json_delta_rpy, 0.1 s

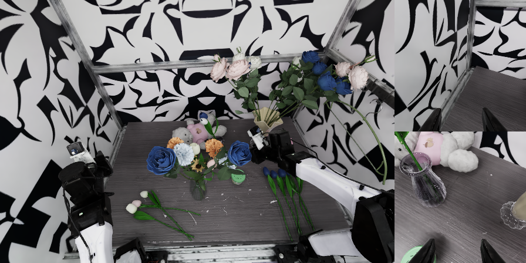R 387 -172 172, 68 35 -64, 49 -87 4, 46. L 278 436 325, 88 41 -23, 43 -90 0, 41. Camera -75 68 824, 67 0 -74, -4 -100 -3

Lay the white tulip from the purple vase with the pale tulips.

{"right": {"position": {"x": 4.6, "y": 17.4, "z": 13.8}, "rotation": {"roll": 0.6, "pitch": -3.5, "yaw": 2.2}, "grip": 0.50}, "left": {"grip": 0.43}}
